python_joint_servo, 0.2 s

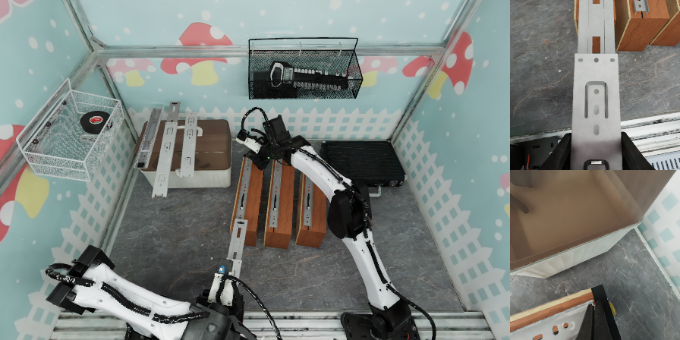R joints 31 144 138 -39 -18 -31, 536 67 136, 43 60 -68, 89 -43 18, 0. L joints -111 72 62 -88 -40 -105, 44 117 179, 64 -11 -76, -15 -99 3, 41. Camera -127 57 873, 63 -1 -78, 0 -100 1
right.servo_j([0.540, 2.517, 2.407, -0.673, -0.317, -0.542])
right.gripper.move(0.000)
left.servo_j([-1.941, 1.260, 1.077, -1.531, -0.694, -1.830])
left.gripper.move(0.041)

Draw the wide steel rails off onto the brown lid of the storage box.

right.servo_j([0.539, 2.535, 2.445, -0.767, -0.310, -0.548])
left.servo_j([-1.701, 1.175, 1.204, -1.555, -0.747, -1.416])
left.gripper.move(0.000)
